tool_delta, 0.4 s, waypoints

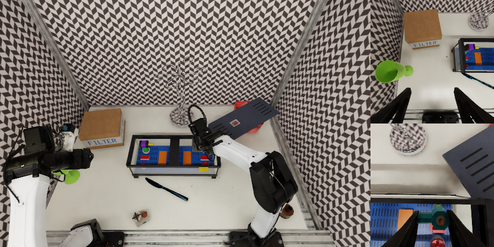R 76 776 503, -1 84 54, 100 0 2, 51. L -386 623 354, 0 82 58, 100 0 0, 77. Camera 889, 0 78 63, 100 1 0

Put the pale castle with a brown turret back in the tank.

R514494456502496493511 L500500500500500500499
